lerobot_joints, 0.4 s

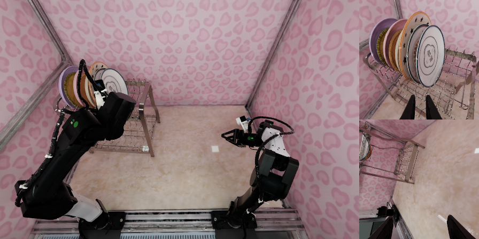R joints -26 96 73 -68 -67 -28, 332 -294 203, 38 84 -39, 25 -51 -82, 69. L joints -46 86 119 -78 -66 -40, 307 210 467, 85 43 -30, 44 -90 -5, 16. Camera -122 -60 890, 64 0 -77, -1 -100 -1
{"right_j1.pos": -26.2, "right_j2.pos": 95.9, "right_j3.pos": 72.6, "right_j4.pos": -68.1, "right_j5.pos": -66.6, "right_j6.pos": -28.3, "right_grip.pos": 73, "left_j1.pos": -46.4, "left_j2.pos": 86.3, "left_j3.pos": 119.2, "left_j4.pos": -78.1, "left_j5.pos": -65.7, "left_j6.pos": -39.7, "left_grip.pos": 17}

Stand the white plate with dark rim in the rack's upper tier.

{"right_j1.pos": -26.2, "right_j2.pos": 95.9, "right_j3.pos": 72.6, "right_j4.pos": -68.1, "right_j5.pos": -66.6, "right_j6.pos": -28.3, "right_grip.pos": 74, "left_j1.pos": -51.2, "left_j2.pos": 79.7, "left_j3.pos": 110.3, "left_j4.pos": -78.4, "left_j5.pos": -69.1, "left_j6.pos": -54.7, "left_grip.pos": 60}
